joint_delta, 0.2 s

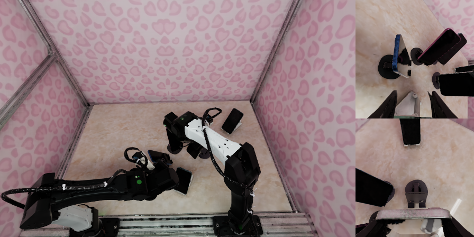R joints 40 106 96 -80 39 93, 333 -166 183, 40 -48 -78, -79 -61 -2, 71. L joints -74 84 60 -38 -48 -103, 211 24 168, 79 -7 -60, 38 -71 59, 44. Camera -120 -64 882, 64 1 -77, -1 -100 -2

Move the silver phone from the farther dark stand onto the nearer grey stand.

R468475450564569483489 L547445413617531534499
